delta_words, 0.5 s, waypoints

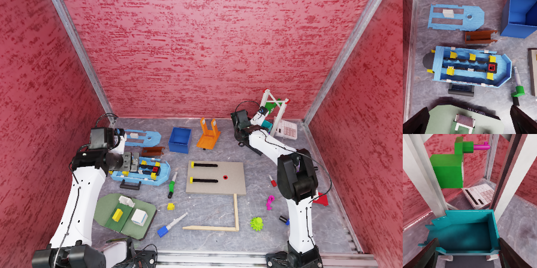R 287 725 660, 64 43 64, 71 -1 -71, 70. L -289 669 426, 1 85 53, 100 0 -1, 97. Camera 898, 0 76 65, 100 -1 0

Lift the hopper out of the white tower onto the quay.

R left 5 up 1 near 5 tipaway 1 close 41 L right 0 tipaway 0
